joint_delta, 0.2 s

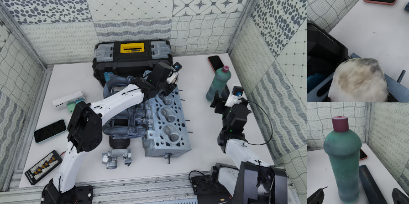R joints -17 61 13 39 0 0, 331 -400 163, 95 -28 -17, -28 -96 0, 87. L joints -49 134 117 -22 -12 13, 451 -154 137, 65 -44 -63, -71 -64 -29, 55. Camera -90 -45 826, 53 -3 -85, -8 -100 -1

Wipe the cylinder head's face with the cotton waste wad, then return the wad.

R500500500500500500501 L467455380507474473494
